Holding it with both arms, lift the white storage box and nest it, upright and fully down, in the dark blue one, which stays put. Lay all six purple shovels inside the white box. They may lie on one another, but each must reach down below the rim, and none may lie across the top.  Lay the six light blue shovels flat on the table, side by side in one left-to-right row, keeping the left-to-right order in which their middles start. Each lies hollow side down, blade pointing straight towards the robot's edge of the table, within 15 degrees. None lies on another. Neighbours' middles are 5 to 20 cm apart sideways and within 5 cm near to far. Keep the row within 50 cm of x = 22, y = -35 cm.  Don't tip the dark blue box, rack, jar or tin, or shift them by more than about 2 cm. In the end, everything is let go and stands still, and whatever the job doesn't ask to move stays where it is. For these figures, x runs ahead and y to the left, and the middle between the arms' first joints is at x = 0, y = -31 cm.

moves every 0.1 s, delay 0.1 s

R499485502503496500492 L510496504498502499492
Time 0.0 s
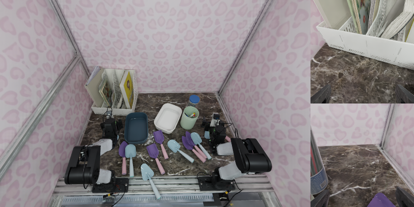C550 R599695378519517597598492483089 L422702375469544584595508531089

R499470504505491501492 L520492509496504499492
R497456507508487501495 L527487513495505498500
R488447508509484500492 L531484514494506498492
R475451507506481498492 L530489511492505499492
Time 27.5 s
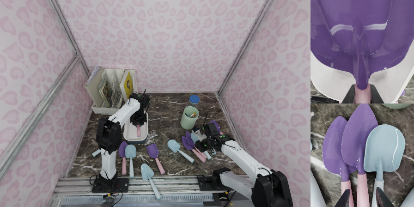C550 R571713335483594529587500550033 L468699361490599492599510509020

L470509512505509498490
L484518507505507498490
L495525504505505499490
L499525504505503499490
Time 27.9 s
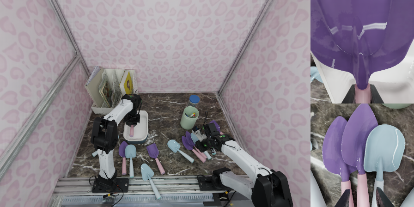C550 R571713335483594529587500550033 L460706363491599492600509502020

L500520506505501499490
L500517507505501499490
L499514505504500499490
L499514502
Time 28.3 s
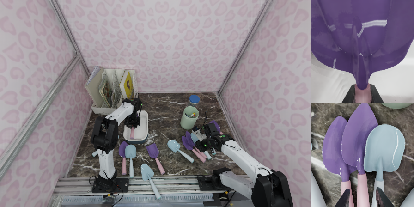C550 R571713335483594529587500550033 L460712364492600496600508502020

L498513501
L498512500
L498513499
L497513499
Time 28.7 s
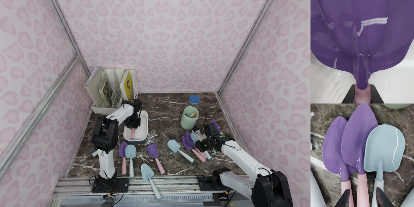C550 R571713335483594529587500550033 L460715365492600498600508502020

L497514498
L497512498
L497509498
L497506498
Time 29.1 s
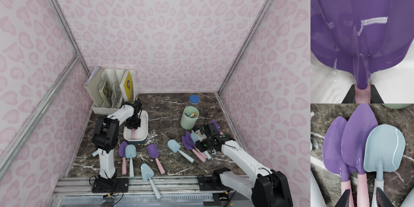C550 R571713335483594529587500550033 L460717365492600498600508502020

L497504497
L497504497
L496504496
L497503497
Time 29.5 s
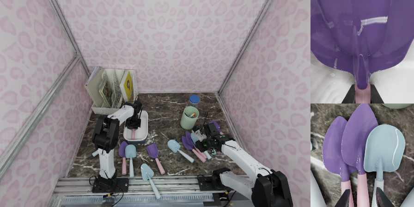C550 R571713335483594529587500550033 L460718365492600498600508502020

L497501498
hold
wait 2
R500508501500498500500 L499500499500501500516
R499517502500497500500 L499499499500501501517
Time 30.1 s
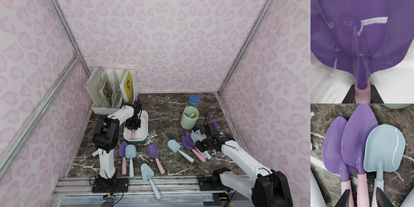C550 R571713335483594529587500550033 L460718364492600497600508501021

R499523501500497500500 L500496499500500500514
R500526498 L503494499
R500521497 L504479499
R499516499 L504464498
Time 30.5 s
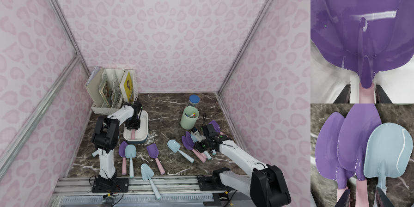C550 R571719336483594529586500551033 L459718364489599498599511501035

R499513499 L505453499
R500513497 L504444499
R500513495 L503440496
R500513494 L502442493
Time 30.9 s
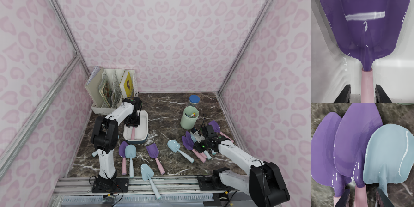C550 R571721337483594530586499551033 L459706366490599498599510501035

R500513494 L500454482500499496500
R500514494 L498467471499498495500
R500515494 L498477461499497494500
R501516493 L499482459499496493500
